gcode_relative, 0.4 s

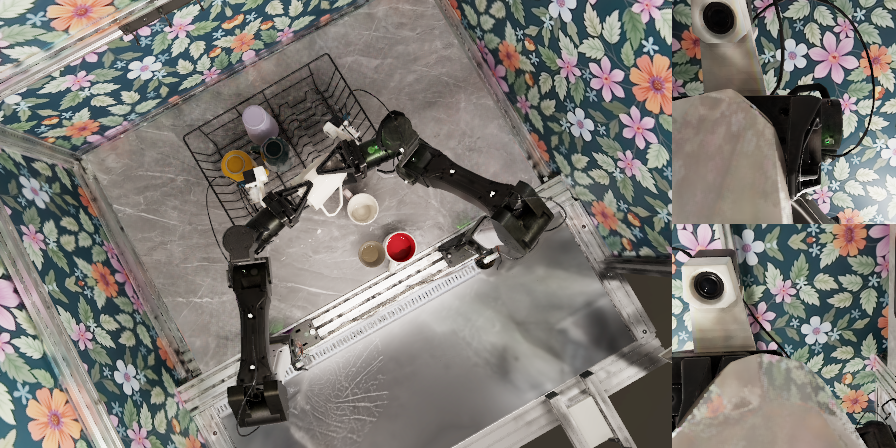R 324 -11 277, 8 100 -4, -12 -3 -99, 91. L 312 38 323, 25 -97 -3, 10 0 99, 7. Camera 170 44 1216, 5 -2 -100, -48 -87 0

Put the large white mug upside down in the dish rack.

T1 G91 G1 X0.4 Y0.0 Z0.7 A-0.1 B0.2 C0.0 S37.0
T2 G91 G1 X0.0 Y-0.6 Z0.0 A0.0 B-0.1 C0.1 S0.0
